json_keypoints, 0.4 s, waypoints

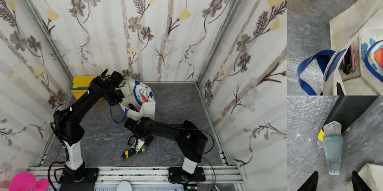R 187 -69 64, 13 -11 -99, 62 79 0, 55. L 378 98 202, 22 -14 -97, 44 -87 23, 12. Camera -126 -51 892, 63 -1 -78, -1 -100 1
{"right": {"points": [170.7, -56.0, 181.9, 163.6, -98.3, 63.7, 209.7, -39.5, 63.6]}, "left": {"points": [351.6, 115.1, 318.2, 385.1, 84.1, 206.1, 370.7, 112.2, 198.7]}}

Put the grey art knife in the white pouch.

{"right": {"points": [172.8, -66.0, 137.7, 165.2, -103.9, 18.1, 210.9, -44.2, 19.9]}, "left": {"points": [351.5, 115.2, 318.2, 382.2, 89.6, 204.6, 373.3, 106.9, 200.1]}}
